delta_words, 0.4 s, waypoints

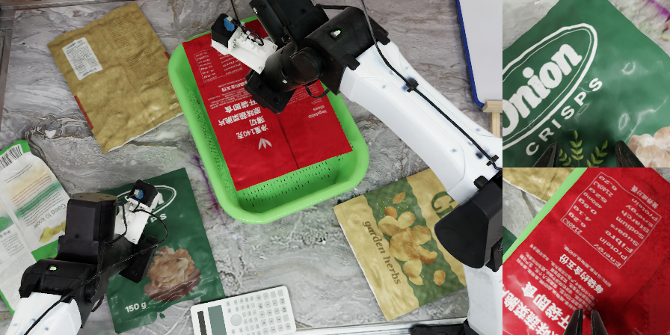R -2 663 377, -43 87 24, 50 0 87, 5. L -200 801 159, 18 90 41, 90 1 -44, 43. Camera 835, -1 94 34, 100 1 0

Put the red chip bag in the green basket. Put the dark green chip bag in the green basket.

R up 4 away 1 tipaway 1 close 5 L down 4 open 1
